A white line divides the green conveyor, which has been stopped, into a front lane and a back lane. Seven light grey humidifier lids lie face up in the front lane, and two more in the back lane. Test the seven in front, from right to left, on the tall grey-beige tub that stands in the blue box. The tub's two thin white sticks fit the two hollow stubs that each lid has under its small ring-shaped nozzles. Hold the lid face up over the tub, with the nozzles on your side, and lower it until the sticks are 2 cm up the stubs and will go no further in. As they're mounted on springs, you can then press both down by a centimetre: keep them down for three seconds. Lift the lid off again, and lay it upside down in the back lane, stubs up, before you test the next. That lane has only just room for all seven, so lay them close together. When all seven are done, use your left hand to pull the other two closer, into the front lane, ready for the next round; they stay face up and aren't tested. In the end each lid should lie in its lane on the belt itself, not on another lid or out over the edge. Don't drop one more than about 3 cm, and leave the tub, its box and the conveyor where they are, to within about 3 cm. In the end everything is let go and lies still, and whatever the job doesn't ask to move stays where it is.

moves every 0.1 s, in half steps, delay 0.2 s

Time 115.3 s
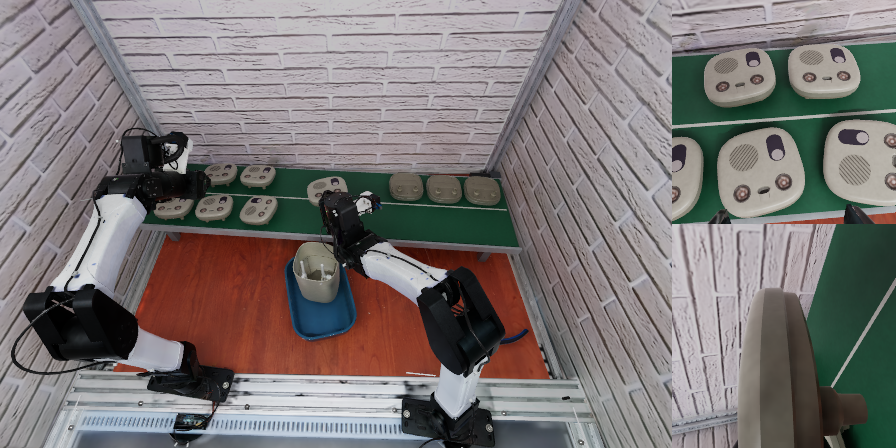C553 R490657393475526593514596477025 L408646397512565575599499486052

R499360365543552522490
R517404356538550530490
R532448350531550535490
R540504366521542531490
R539536384513532527490
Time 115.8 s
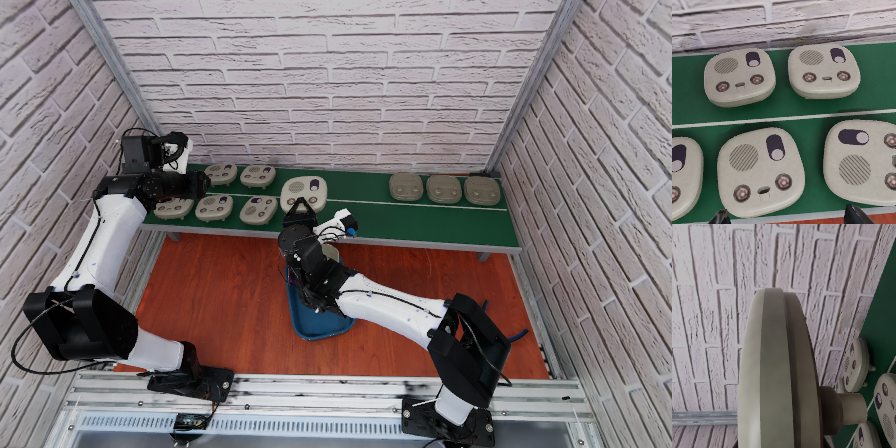C553 R478639367492504600508600496025 L408646397512565575599499486052

R538548421508524521490
R532552449506516515490
R525544475504512511490
R518544485502508506490
R513528489
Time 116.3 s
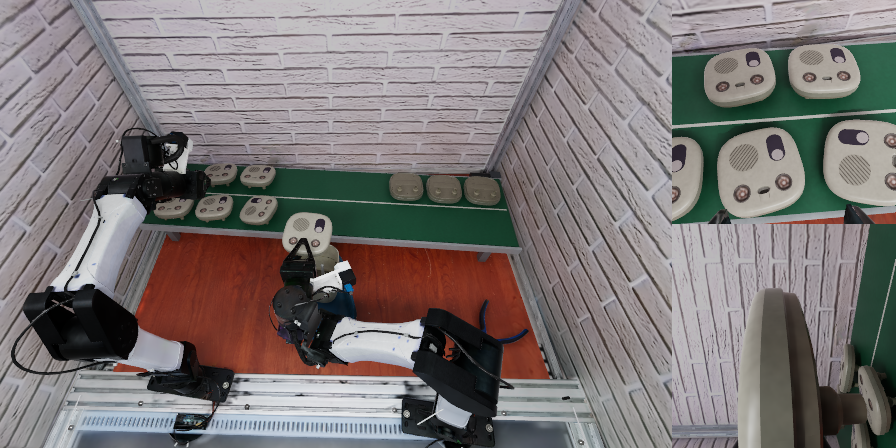C553 R481649349505498600501600501025 L408646397512565575599499486052

R509518490501502504490
R506508489
R505506490
R505504490
R505504490
